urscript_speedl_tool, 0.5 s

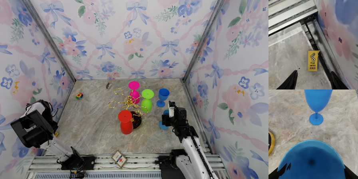R 227 732 362, -7 71 70, 100 1 9, 80. L -599 797 281, -22 91 -35, -89 -4 45, 60. Camera 879, -1 77 64, 100 1 0

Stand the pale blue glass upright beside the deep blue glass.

speedl(in_tool([0.000, 0.001, 0.000, -0.01, 0.00, 0.01]), a=5) # right
rq_move(67) # right
speedl(in_tool([-0.001, -0.001, -0.001, 0.00, 0.00, 0.00]), a=5) # left
rq_move(91) # left
